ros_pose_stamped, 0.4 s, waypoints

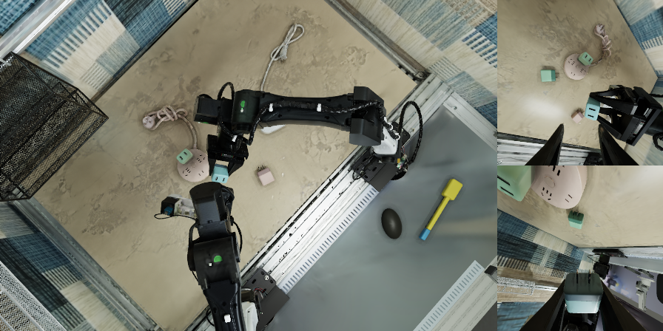R 304 79 162, -29 73 -62, -78 -55 -29, 39. L 266 127 221, 38 -23 -90, 49 -77 40, 46. Camera 212 63 1011, 6 -6 -100, -73 -68 0
right_pose: {position: {x: 0.3036, y: 0.0795, z: 0.1615}, orientation: {x: -0.825, y: 0.360, z: 0.308, w: 0.309}}
right_gripper: {position: 0.0391}
left_pose: {position: {x: 0.2662, y: 0.1265, z: 0.2214}, orientation: {x: 0.930, y: 0.290, z: 0.149, w: 0.170}}
left_gripper: {position: 0.0456}

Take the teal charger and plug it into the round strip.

right_pose: {position: {x: 0.3083, y: 0.0874, z: 0.1753}, orientation: {x: -0.795, y: 0.371, z: 0.354, w: 0.325}}
right_gripper: {position: 0.0000}
left_pose: {position: {x: 0.2674, y: 0.1146, z: 0.2341}, orientation: {x: 0.929, y: 0.225, z: 0.205, w: 0.211}}
left_gripper: {position: 0.0459}
